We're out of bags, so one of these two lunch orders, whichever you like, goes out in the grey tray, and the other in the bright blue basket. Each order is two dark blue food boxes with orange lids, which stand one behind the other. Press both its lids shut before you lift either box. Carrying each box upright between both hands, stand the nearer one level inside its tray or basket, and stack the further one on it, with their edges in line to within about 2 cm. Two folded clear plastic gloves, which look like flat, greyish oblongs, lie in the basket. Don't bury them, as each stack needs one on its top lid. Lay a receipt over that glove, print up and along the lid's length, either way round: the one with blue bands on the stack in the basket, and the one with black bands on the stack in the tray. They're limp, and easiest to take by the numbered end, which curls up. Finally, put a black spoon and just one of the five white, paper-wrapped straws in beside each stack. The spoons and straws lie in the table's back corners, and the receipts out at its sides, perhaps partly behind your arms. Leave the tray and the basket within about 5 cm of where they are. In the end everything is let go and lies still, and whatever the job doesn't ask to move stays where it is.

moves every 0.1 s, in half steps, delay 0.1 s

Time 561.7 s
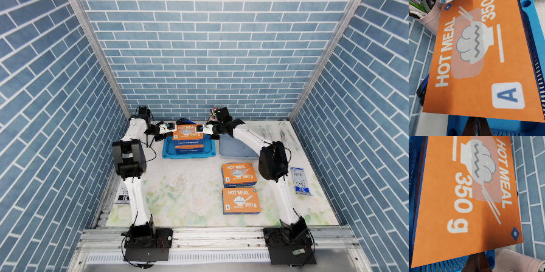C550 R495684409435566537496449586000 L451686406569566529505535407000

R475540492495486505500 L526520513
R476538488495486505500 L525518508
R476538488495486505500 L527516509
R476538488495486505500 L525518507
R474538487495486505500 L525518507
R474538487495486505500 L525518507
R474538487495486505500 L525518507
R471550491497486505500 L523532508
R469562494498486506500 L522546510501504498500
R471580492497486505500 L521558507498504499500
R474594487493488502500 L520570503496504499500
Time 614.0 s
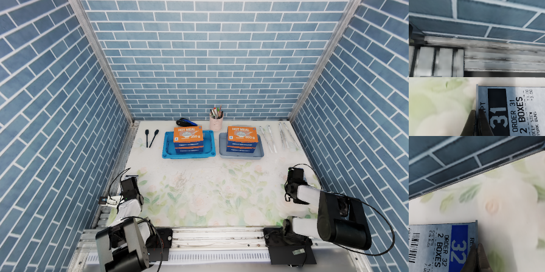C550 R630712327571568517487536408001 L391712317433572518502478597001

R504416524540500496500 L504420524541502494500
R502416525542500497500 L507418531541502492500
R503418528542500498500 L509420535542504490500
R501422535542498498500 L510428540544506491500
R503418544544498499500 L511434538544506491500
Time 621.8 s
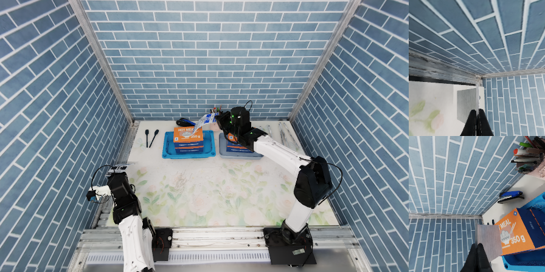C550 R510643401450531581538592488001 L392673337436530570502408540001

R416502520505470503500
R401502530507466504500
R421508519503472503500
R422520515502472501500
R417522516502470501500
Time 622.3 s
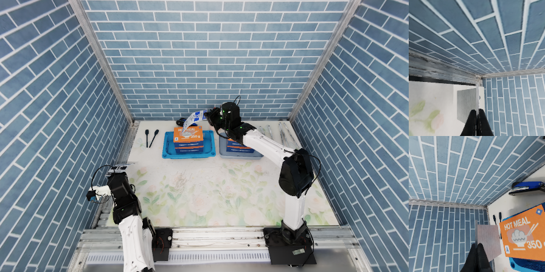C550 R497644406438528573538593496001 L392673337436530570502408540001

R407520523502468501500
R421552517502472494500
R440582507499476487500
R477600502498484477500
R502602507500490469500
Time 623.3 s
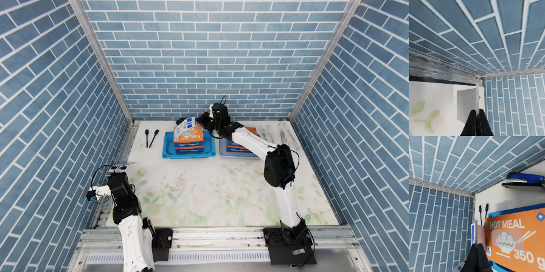C550 R487658410433540563555583507001 L392673337436530570502408540001

R538616506499502442500
R530620504499500440500
R526614503498500444500
R523596506499502448500
R512562503501500465500
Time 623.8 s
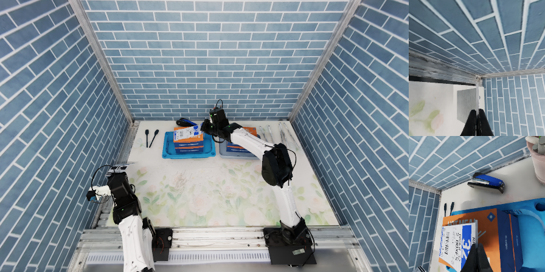C550 R494675411450559564579560506001 L392673337436530570502408540001

R502536501501500480500
R498524499501500490526
R496520501500500494526
R493518502499500496518
R492518500
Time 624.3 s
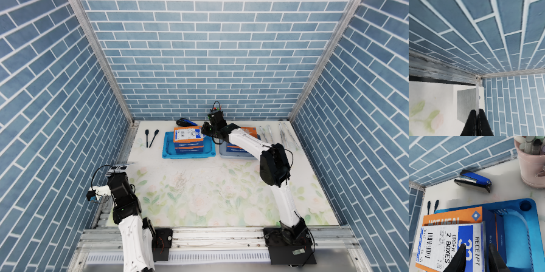C550 R496679412457563564586551507026 L392673337436530570502408540001

R492518500
R494516498
R498510499
hold
R513484505
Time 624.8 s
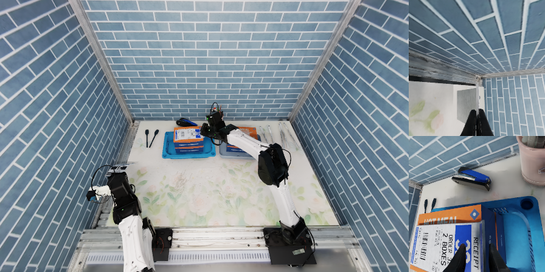C550 R495681411458564564586550507026 L392673337436530570502408540001

R525468507
R539442508
R546420506
R540424504
R527432499505500505500
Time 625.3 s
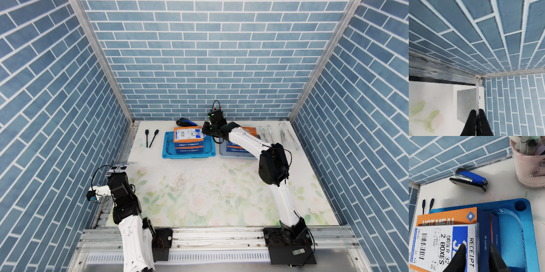C550 R498679413459566563587548506026 L392673337436530570502408540001

R513444491505498505500
R509446490504498507500
R507448489504498507500
R506448491504498507500
R504452493505498505500
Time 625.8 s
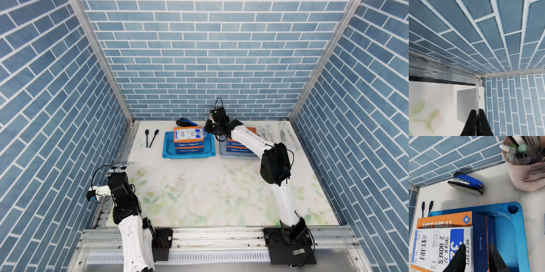C550 R501676413460566563587548505026 L392673337436530570502408540001

R503470495
R501494498
R500510500
R500514500
R499512502
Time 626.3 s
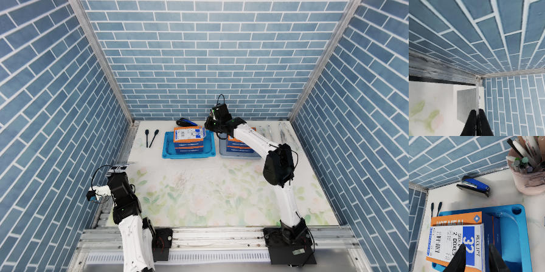C550 R501670412457564564586550507026 L392673337436530570502408540001

R499510502
R499510502
R499510502
R499510502
R499508502
R499508502
R499508502
R499508502
R499508502
R499508502
R499508502
R499508502
R499506502
R499504502
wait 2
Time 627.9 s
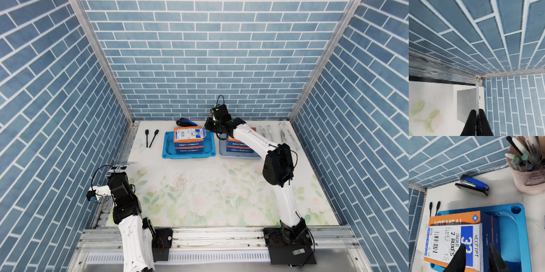C550 R501671412458565564586550507026 L392673337436530570502408540001

R500496500
hold
R524500486501502496500 L520480509500506500500
R547506469500502492500 L539458518500514500500
R552504466500502492500 L541456519500514500500
R567474472504504493500 L541454517501514498500
R577444483509504496500 L542466515495512497500
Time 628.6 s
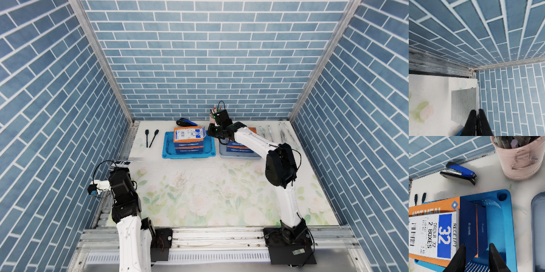C550 R507680407462571559590544504026 L398664341442527577507407537001

R588444479510504494500 L551460519495516497500
R570452485509504496500 L534474513495510497500
R566464484507502496500 L532478512493508496500
R571474481504500493500 L536480513491510496500
R585480475503500490500 L548464521492516498500
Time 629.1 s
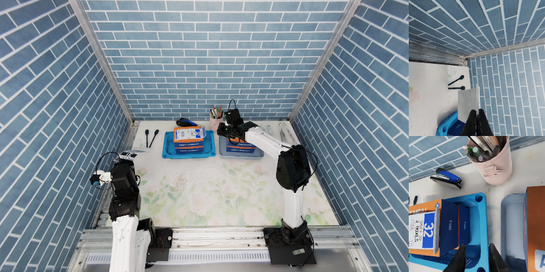C550 R521677405467572561592540502026 L408654345453527584511407536001

R567472480504500493500 L533474515494510498500
R568470478503500495500 L531474514494510498500
R567474474502498492500 L535474517492510498500
R581482467498498491500 L548460523492516498500
R563480471500498494500 L537470518494512498500
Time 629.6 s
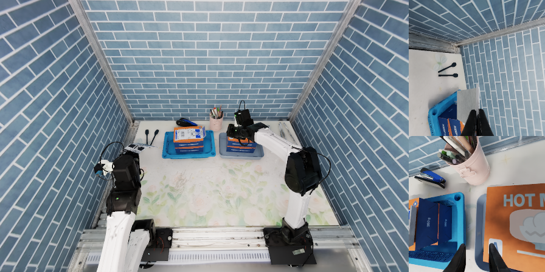C550 R534677403473574561594534500026 L417644349463527589515407534001

R567480472500498494500 L537476518494510498500
R568484468498498491500 L543482519492512498500
R580488463497498489500 L557472527494516498500
R562486469498498491500 L540480521496512499500
R566486468498498491495 L542488523496510501500
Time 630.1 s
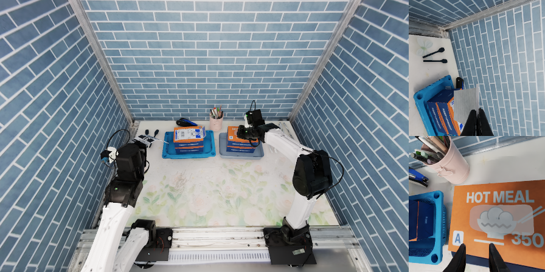C550 R549677401479577560596528498026 L428635354476527593519407532001

R569486466498498491495 L549492527496512501500
R580490461496498491500 L565486536496518501500
R562488467498498493500 L547492527496512499500
R561490470498498493500 L547496527498510499500
R564494469498496491500 L556500531498514499500
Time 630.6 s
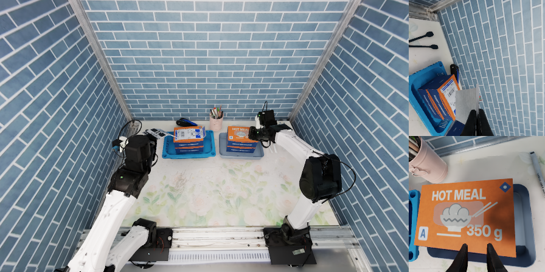C550 R564677399485579560598522495022 L439632360487530595523408532001

R575500466496496491500 L573496538501518498500
R559496470496498493500 L552490530503512497500
R558500476498498493500 L554490533505512497500
R557506480496496493500 L561492535505514497500
R569516481496496491500 L578486541507520496500
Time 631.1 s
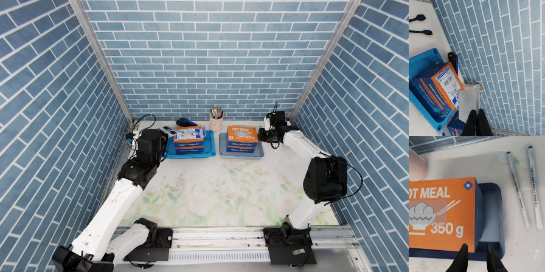C550 R577680397491581558599515494022 L451633366497533594528409532001

R555510481498498493500 L559488534507514496500
R551524486496496493500 L559490534507516496500
R549532496495496495500 L565488536507518496500
R557542504494496492500 L582486544507522496500
R547542504493498494500 L566490534505518497500
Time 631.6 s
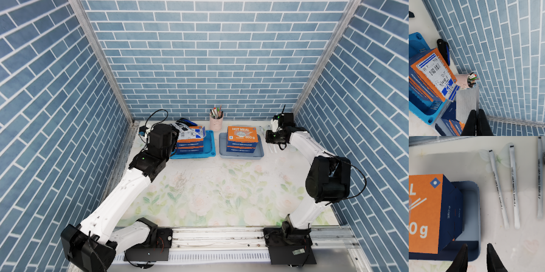C550 R590683396496583556599509494022 L464633372508532594530409528001

R544546505493496494500 L566490534504520499500
R545542512495496495500 L571488535506520500500
R553548518495496495500 L586486543506524500500
R544538515 L568496532504520499500
R541534519499498496500 L566496532504520499500
